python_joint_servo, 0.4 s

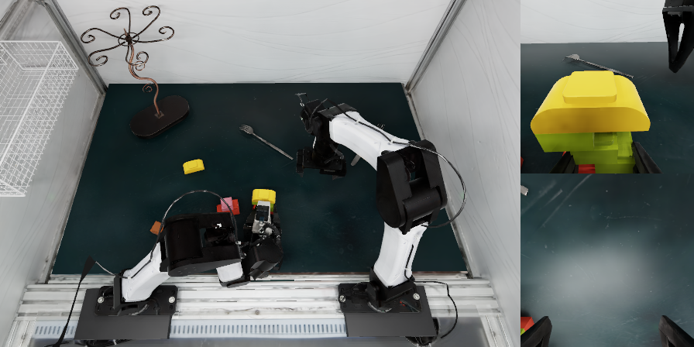R joints 21 110 83 -63 0 29, 330 -178 79, -1 -1 -100, -12 -99 1, 87. L joints -76 130 40 70 -67 -20, 241 -25 40, 98 -13 -14, -13 -99 1, 46. Camera -115 -15 861, 50 1 -87, -1 -100 -1
right.servo_j([0.371, 1.923, 1.440, -1.105, 0.008, 0.498])
right.gripper.move(0.087)
left.servo_j([-1.327, 2.269, 0.694, 1.224, -1.172, -0.342])
left.gripper.move(0.046)

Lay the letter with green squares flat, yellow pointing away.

right.servo_j([0.367, 1.930, 1.447, -1.109, 0.003, 0.497])
right.gripper.move(0.089)
left.servo_j([-1.326, 2.070, 0.679, 1.031, -1.174, -0.342])
left.gripper.move(0.041)
